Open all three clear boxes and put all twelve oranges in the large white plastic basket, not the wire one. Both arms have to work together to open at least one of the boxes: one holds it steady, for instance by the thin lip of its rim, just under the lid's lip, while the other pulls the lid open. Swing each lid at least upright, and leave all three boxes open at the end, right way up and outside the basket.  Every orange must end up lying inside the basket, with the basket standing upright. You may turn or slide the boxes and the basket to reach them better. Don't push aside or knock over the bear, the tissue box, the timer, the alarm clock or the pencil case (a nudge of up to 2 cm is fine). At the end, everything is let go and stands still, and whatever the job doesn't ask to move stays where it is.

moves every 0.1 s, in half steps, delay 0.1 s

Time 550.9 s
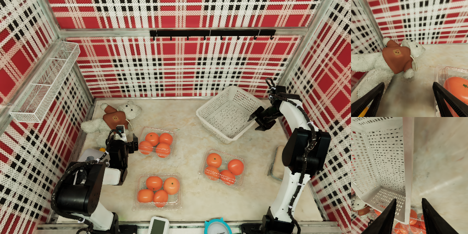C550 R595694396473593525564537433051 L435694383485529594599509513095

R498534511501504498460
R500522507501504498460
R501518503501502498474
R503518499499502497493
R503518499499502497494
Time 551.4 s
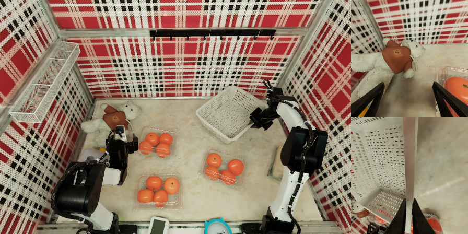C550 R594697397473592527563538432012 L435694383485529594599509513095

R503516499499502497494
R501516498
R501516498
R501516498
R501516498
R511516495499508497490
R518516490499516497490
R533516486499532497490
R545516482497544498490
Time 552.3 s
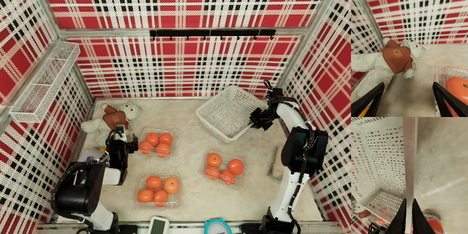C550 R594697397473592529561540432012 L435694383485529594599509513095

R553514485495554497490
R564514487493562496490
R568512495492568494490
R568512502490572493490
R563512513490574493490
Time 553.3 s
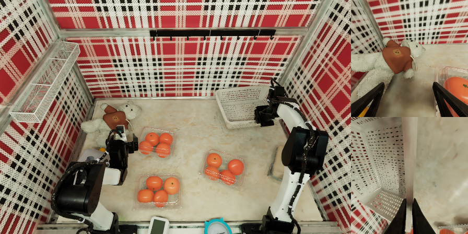C550 R604697406494591540508540409012 L435694383485529594599509513095

R522516507492530494490
R521518497492520494490
R519518489492514494490
R519518489492512494490
R519518489492510494533
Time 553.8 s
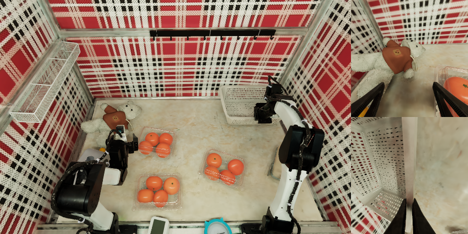C550 R604697409497591540501540408012 L435694383485529594599509513095

R519518489492510494533
R517516489493508496525
R508502496
R503492499
R500492500
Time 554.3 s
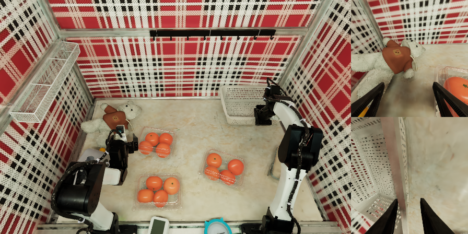C550 R606700407501593536497536407045 L435694383485529594599509513095

R499492502
R497492501
R497492501
R497478493
R496462488
R497438479
R497412472
R498408474504498501500
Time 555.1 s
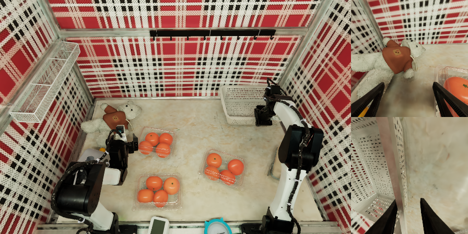C550 R606698405501594534497534406045 L435694383485529594599509513095

R498412482507498500500
R499436490507498500500
R500460493
R501470498
R502470501
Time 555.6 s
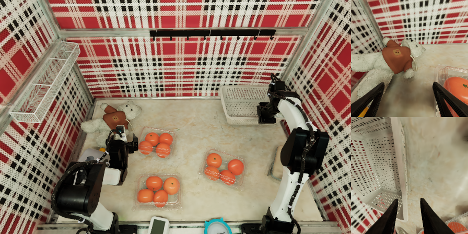C550 R605690402501594535497535406045 L435694383485529594599509513095

R501470503506498499500
R502470504507498500500
R502470504507498500500
R502476504504498501500
R501484503
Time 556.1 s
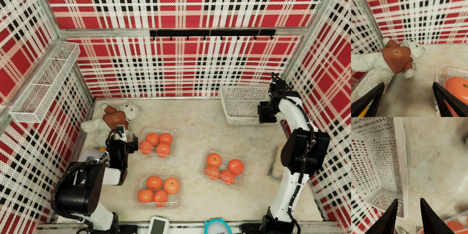C550 R605687402501593536497536407045 L435694383485529594599509513095

R499496502
R497506498
R499508497
R498506499
R500506500
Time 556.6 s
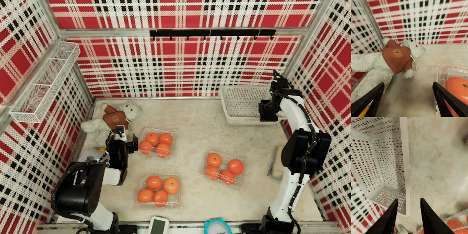C550 R605686402501593537498537407045 L435694383485529594599509513095

R500506500
R500506500
R500506500
R500506500
R500506500
R500506500
R500504500
R500504500
R500504500
R500504500
R500504500
R498492496501494498515 L501486503499502502494
R496478492502488497515 L502472504498504503494
R489472483503474492508 L509452511493514510500
R485466476505462489500 L516432520490524515500
R480464468508454488500 L518436524484532521500
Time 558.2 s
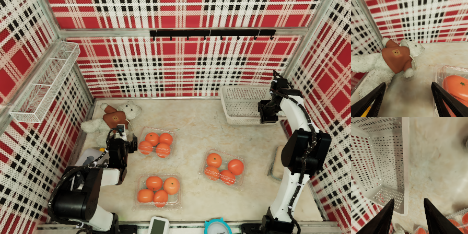C550 R605685401500593536507536407059 L437689383488531594599512508089

R478464464510448488500 L518458517476536525500
R477468466512446486500 L522484507470542528500
R478472468514444486500 L523498501466544530500
R477472470515444484500 L521496497469546530500
R477470470517444485500 L519490496471546529500
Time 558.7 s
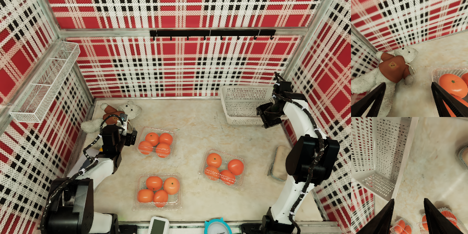C550 R601682392494593537537537415059 L439683387503544590595526484089

R477466470520444484500 L517490492471546529500
R475464469520444484500 L515490491471546529500
R474464466520444484500 L514494490470546528500
R473464465522444485500 L510504488468544527500
R469466463519444486500 L509516487465544527500
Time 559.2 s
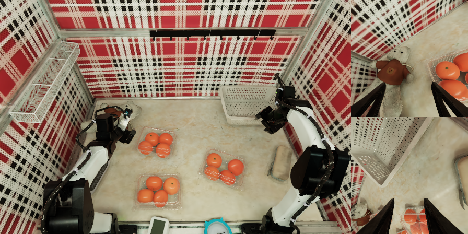C550 R598678384489590541565538434059 L440679387515558580582538457089

R469466463519444486500 L508526484464544526500
R469468463519444486500 L505524484465544527500
R468472457518444488500 L505520484466544526500
R467476456516444487500 L505518484466544526500
R465476455516444487500 L505516484467546524500
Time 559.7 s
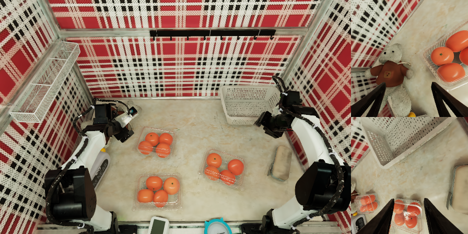C550 R593674376483588545585536462059 L440681386521575563562540432089

R465478451516444487500 L504518483467546524500
R465480448513444487500 L505518482467546524500
R465482451513446487500 L504520479467546524500
R468484455512450489500 L505520477469546525500
R472490462510460492500 L505520477469546525500
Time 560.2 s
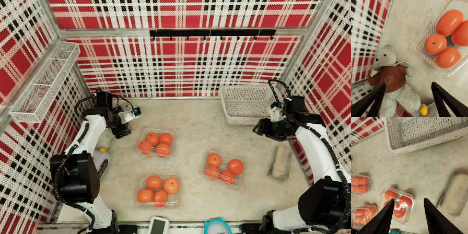C550 R590671368478586545595530489059 L440682387522586547538536415089

R474492471508466496500 L503518478468546527500
R479494481506478499500 L504518479468546527500
R483496489504484501500 L503518478467546528500
R486496493503490502500 L500522474467544528500
R486496493502492504500 L499524473465544527500
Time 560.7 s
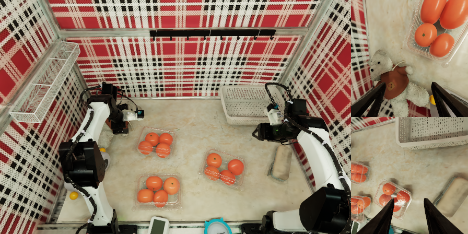C550 R588670365475586544597526505059 L440683388516595528506527404089

R487496494502494504500 L495530471465540525500
R487494494502496504500 L495530471467534521500
R489496495 L495530468470526516500
R492496497 L497528469473518511500
R494498498 L497524472476514508500
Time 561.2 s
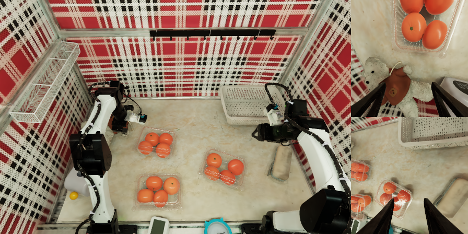C550 R587669364473585545596527507059 L440687388509599513485514402089

R496500499 L498524477478510507500
L499520480481508504500
L499516480484506502500
L499510480487504501500
L500506481489502502500
